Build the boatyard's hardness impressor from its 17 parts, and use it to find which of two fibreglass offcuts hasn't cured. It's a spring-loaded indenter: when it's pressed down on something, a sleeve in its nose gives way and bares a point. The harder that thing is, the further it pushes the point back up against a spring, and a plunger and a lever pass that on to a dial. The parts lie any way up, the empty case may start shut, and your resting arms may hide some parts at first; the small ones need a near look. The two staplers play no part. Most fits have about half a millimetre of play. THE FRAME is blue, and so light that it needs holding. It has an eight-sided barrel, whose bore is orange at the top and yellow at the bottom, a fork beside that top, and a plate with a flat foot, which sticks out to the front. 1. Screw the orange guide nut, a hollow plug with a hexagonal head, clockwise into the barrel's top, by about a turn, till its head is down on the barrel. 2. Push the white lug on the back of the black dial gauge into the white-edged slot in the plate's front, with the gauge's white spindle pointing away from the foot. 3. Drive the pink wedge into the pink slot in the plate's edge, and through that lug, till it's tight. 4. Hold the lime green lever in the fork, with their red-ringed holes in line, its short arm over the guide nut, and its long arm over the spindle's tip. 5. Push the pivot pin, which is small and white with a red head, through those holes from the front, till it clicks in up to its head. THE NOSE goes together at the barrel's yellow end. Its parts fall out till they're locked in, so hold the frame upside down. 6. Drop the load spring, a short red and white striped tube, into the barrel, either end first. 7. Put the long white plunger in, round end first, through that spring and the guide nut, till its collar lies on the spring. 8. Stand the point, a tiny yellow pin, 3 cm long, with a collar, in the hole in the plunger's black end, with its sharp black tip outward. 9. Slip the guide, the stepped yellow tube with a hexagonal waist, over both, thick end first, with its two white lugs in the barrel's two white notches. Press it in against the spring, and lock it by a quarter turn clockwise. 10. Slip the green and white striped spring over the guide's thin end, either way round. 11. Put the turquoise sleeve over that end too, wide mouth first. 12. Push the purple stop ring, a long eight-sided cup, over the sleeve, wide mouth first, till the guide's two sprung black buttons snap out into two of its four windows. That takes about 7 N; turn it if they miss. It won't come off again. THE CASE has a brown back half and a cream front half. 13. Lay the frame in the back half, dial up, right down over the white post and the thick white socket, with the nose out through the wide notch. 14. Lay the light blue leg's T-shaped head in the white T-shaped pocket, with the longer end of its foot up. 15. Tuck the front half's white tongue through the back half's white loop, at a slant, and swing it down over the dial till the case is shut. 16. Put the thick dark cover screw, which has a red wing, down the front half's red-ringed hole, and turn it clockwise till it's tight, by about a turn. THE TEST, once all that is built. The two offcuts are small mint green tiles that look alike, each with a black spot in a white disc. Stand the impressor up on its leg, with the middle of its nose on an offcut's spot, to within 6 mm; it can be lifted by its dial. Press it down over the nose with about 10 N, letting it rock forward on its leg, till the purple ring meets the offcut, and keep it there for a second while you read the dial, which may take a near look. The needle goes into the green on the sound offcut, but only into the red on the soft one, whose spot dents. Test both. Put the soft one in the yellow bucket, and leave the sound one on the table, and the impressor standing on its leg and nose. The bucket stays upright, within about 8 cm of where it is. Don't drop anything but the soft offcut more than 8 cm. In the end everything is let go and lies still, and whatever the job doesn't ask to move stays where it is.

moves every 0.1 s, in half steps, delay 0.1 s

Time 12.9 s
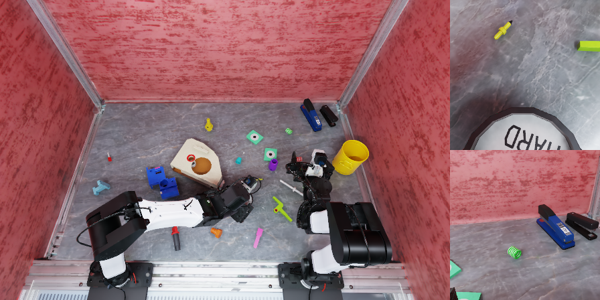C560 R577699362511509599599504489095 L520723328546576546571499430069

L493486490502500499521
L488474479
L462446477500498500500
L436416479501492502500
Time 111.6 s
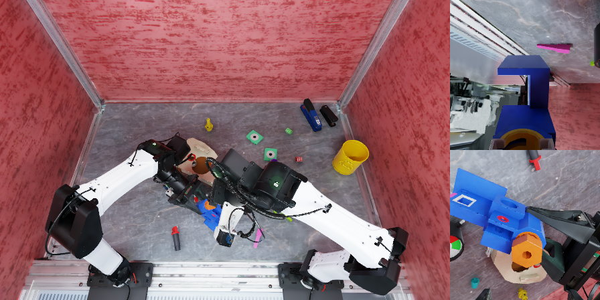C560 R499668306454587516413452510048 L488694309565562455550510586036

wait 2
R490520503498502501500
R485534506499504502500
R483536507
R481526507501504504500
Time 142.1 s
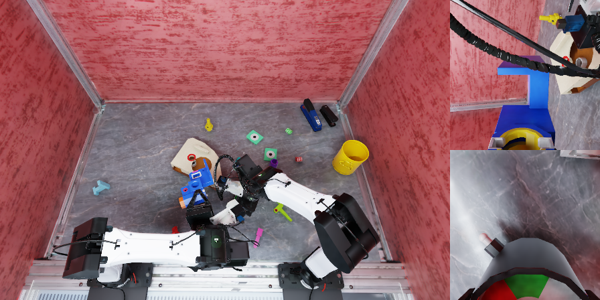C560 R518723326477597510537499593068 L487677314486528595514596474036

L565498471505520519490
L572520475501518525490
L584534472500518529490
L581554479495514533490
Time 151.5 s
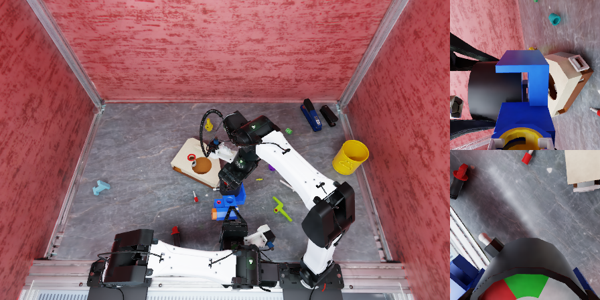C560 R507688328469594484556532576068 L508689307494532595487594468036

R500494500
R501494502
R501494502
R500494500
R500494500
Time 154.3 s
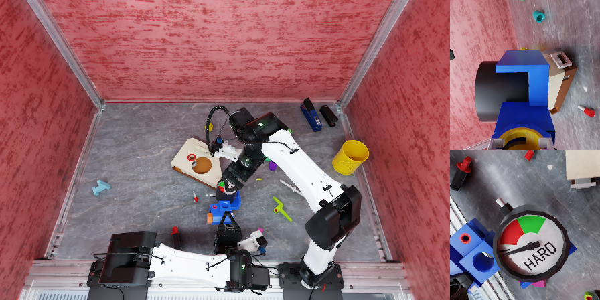C560 R511684328468594485549530582080 L505698306496532595482593468036

R559514479517448495500 L506486498501500489490
R559520479517446495493 L491478511501506487490
R557522482517444495493 L475474522502512487490
R553522483518444497491 L463466529502518485490
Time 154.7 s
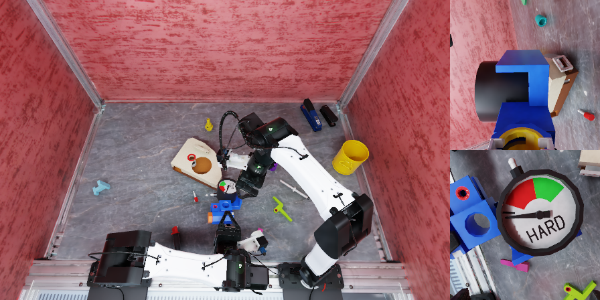C560 R518685323472595484528524593075 L504697306499532595485594468036

R552522485518442497494 L471458531503520482490
R551524483518442497492 L480454531505524480490
R551524483516442498495 L482452526505528480490
R550530477516444498492 L479450529505534480490
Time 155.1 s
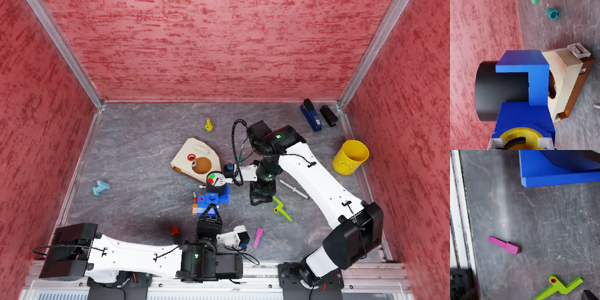C560 R525689319476596484503517598065 L493691310510531594487595470036

R549536474514446498494 L480442533502538479490
R538532479512458499500 L498448528503534480490
R528542475510466497495 L505442526505536480490
R523554471508470498495 L507442523507540479490
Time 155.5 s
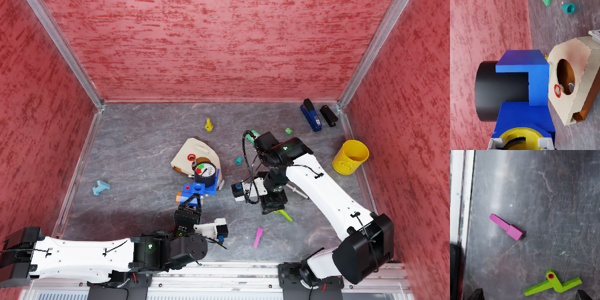C560 R531693313479596483480512597057 L483684316523529593489596473036

R523568458508472498500 L493440525506544477490
R516568462510466497494 L488424522510546476490
R510566468512462499495 L494412516514552475490
R506554484510466499500 L510422507512550478490
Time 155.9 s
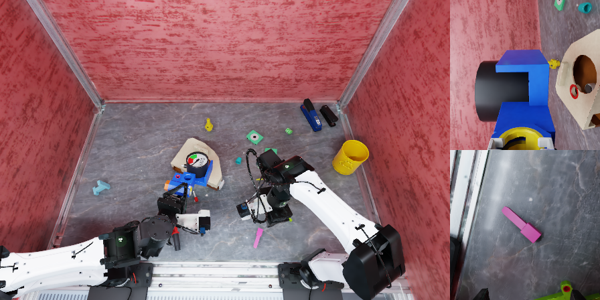C560 R535704304482597482467511594050 L474678321535525590492597476036

R506542498510462499495 L518426503513554482490
R503530510513456501495 L521430500514558484490
R501524510511448501492 L516428504514560484490
R504526507510444497494 L518416503517562480490
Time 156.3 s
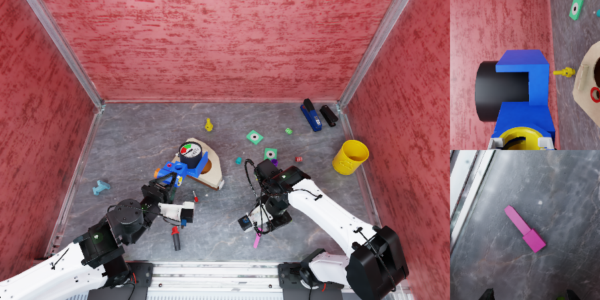C560 R535710303483597484450506586043 L467671326547521586494598479036

R506526507507444496493 L524410497519566478490
R508530506505442495500 L524398491524568476490
R510530505502444493500 L521390479528568475490
R510528505502448493500 L521390471531566477490
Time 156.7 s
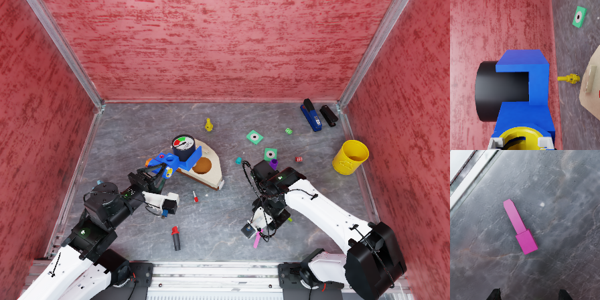C560 R534712304485598485430501571036 L460668331558519579497598478036

R511524503502456493500 L524394466532562480490
R510528499500466494500 L523402462533556484490
R510532497498474492500 L522410460534550486490
R509534495497480490500 L519420463532544489490
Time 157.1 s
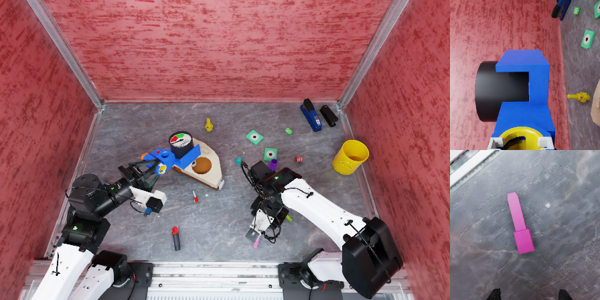C560 R534714304488598485417498556036 L458663331571513570502598481036

R510532497497484490500 L515428466529538492490
R510530497498486492500 L512434470527536492490
R510530497498488492500 L509440473525532493490
R510530497498488492500 L507442473523530493490
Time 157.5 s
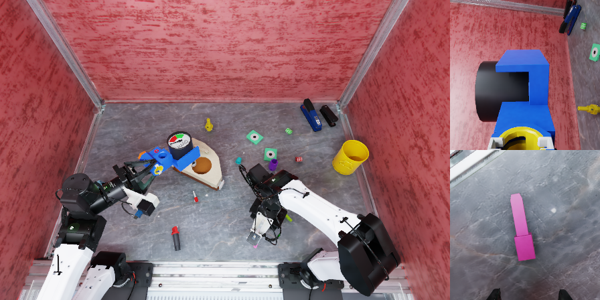C560 R534718304489598484414498551036 L456659329577507563503599486036

R510524497497490490500 L512448476520528496490
R510518497497492490500 L514454477518524497490
R510514497497494490500 L515458481516522498490
R512512497495496491500 L514456484516518498490
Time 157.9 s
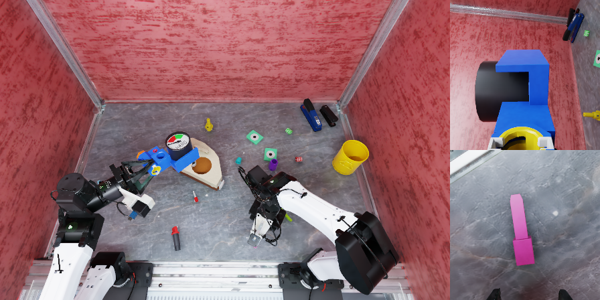C560 R534720304489598485412497548036 L456658328580504560504599488036

R513512496495496491500 L513458486516516498490
R513512496495496491500 L511458487516516498490
R513510496495498491500 L511460487516514498490
R511506495496500495500 L509470487514512498490
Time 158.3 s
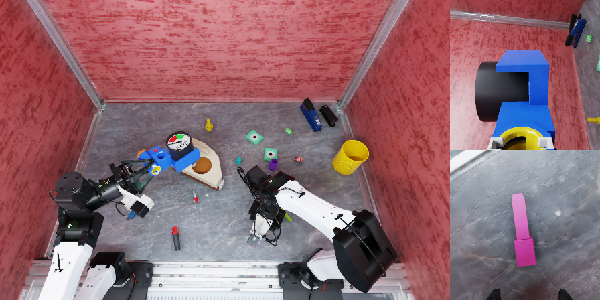C560 R534721304491598484412499547036 L457655327582502557504599490036

R507502496 L505482490508508500490
R507500494 L503492495
R503498497
R503498497 L499504504
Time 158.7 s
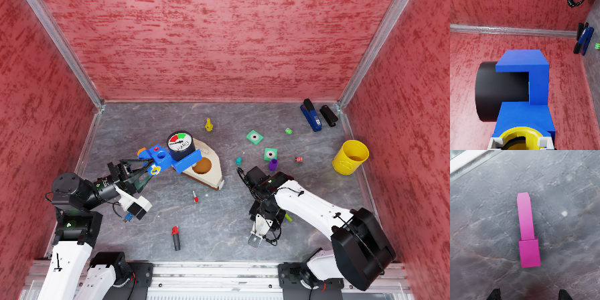C560 R535721304493598483411501546036 L458652325585499552504600495036

L497506505
L497506505
L499504502
L499504502
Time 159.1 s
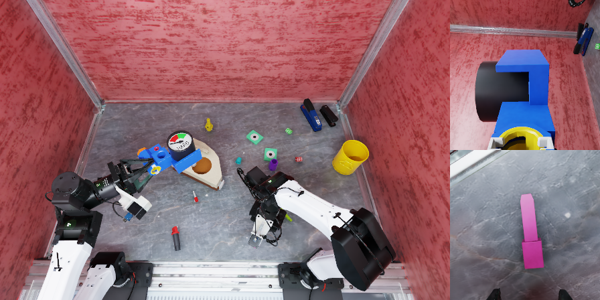C560 R535721303493598483411502546036 L458652325585499552504600495036

L501504502
L501504502
L501504502
hold
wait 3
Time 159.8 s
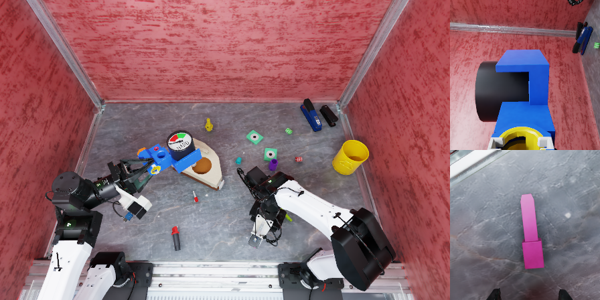C560 R535721303493598483411502546036 L458652326585500553504600494036

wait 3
R495518497502496499500
R493534496504492499500
R491542496504492499500
R490542501506492498500
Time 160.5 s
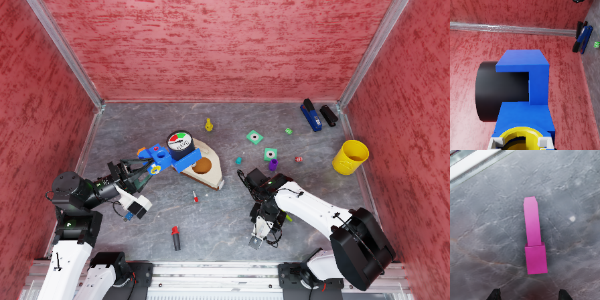C560 R536723302494598482411503545036 L457652326585500553504600494036

R487538506506494500500
R489534505506496500500
R489530505
R491524507
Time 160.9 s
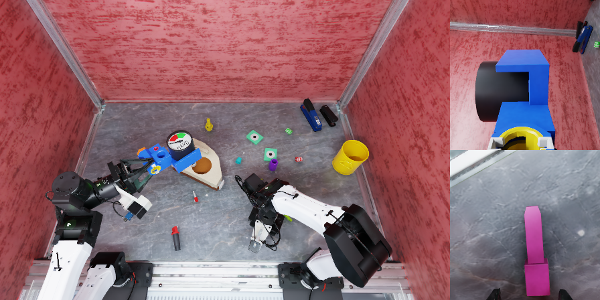C560 R535728301494598483410502543036 L457652326585500553504600494036

R491524505
R493524504
R494526502
R494522502
